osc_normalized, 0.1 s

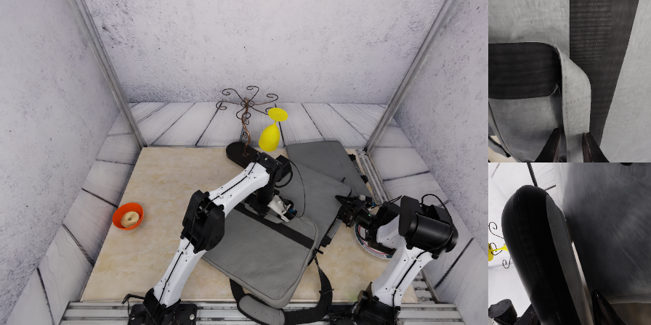R 384 -313 66, 75 64 -18, -24 1 -97, 42. L 314 -13 107, -7 -3 -100, -83 56 4, 18. Camera -128 63 876, 66 0 -75, 0 -100 1

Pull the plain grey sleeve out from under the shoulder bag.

[0.050, -0.085, 0.055, -0.013, -0.075, -0.062, 1.00, -0.003, 0.021, -0.007, 0.001, 0.002, 0.014, 0.88]
